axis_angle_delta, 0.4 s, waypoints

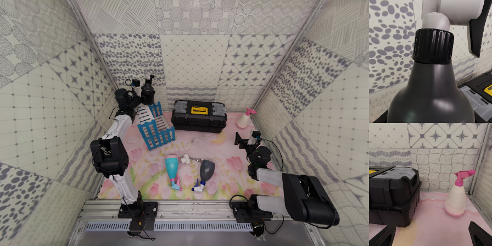R 376 -325 179, 100 0 -2, 0 -100 0, 94. L 587 282 354, 85 -53 2, -53 -84 -7, 65. Camera -46 61 801, 64 0 -77, 0 -100 0

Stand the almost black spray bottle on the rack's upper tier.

right position: 0.0 0.0 0.0; gripper: 9.4
left position: -1.9 5.1 3.7; rotation: -0.63 -0.72 0.29 12.7; gripper: 5.4
